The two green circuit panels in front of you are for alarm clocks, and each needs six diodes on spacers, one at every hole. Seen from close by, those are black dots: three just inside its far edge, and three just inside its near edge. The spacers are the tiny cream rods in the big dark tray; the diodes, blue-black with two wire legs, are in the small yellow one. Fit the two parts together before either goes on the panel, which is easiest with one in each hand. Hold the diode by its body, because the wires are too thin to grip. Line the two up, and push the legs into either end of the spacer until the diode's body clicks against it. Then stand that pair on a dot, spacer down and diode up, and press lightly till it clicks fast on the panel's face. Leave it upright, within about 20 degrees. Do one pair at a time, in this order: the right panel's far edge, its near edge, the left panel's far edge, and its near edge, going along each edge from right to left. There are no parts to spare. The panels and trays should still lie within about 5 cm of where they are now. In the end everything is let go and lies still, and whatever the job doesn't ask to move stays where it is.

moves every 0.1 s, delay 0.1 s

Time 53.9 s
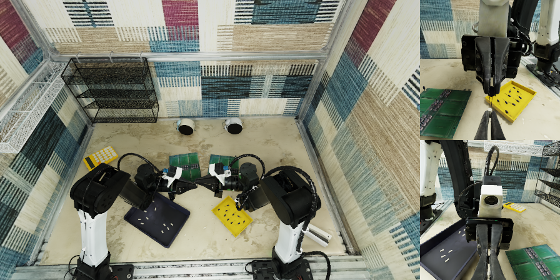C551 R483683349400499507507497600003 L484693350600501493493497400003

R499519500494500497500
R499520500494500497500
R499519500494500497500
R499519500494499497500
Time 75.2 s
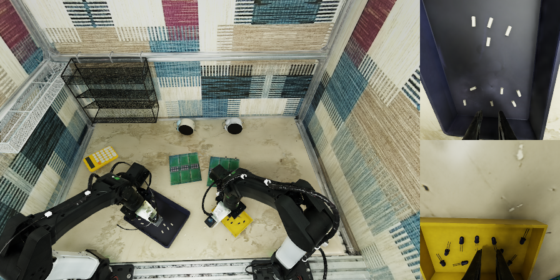C551 R514717330496600497431499573016 L436708331512599507441513420019

R487485511511492504500 L491502499503500505500
R486485511511492504500 L491502499503500505500
R485486510510491504500 L490502499503500505500
R485487509510491504500 L490502498503500506500
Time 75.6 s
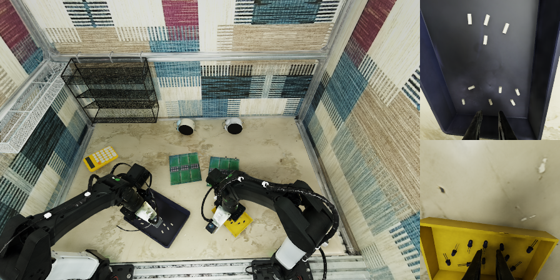C551 R514717327501600496424503565016 L436708331510599509440513421019

R486487512510493505500 L491502499503500505500
R486487514510495506500 L491502499503499504500
R486487516510497507500 L491501499503499504500
R485487516509498508500 L492501499502499503500
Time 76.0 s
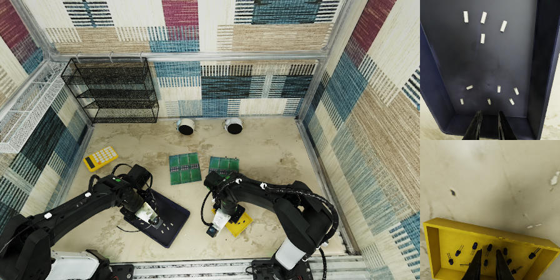C551 R514717326503600497421505561016 L435708330508599510440512421019

R485487516509499508500 L494500500502499503500
R485487516509499508500 L496501500
R485487516509500508500 L497501499
R486489515508500507500
